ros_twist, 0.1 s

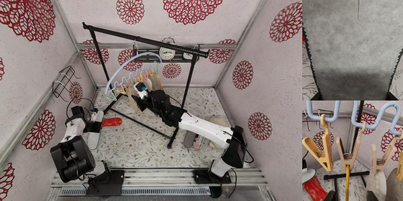R 329 126 375, 69 71 -13, 72 -68 15, 38. L 278 418 100, 37 -3 -93, -12 -99 -2, 63. Camera -121 49 865, 64 0 -77, -1 -100 0

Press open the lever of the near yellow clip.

right_twist: {linear: {x: -0.002, y: 0.004, z: 0.001}, angular: {x: 0.04, y: 0.00, z: 0.04}}
right_gripper: {position: 0.037}
left_twist: {linear: {x: -0.140, y: 0.110, z: -0.075}, angular: {x: 0.01, y: 0.87, z: 0.09}}
left_gripper: {position: 0.059}
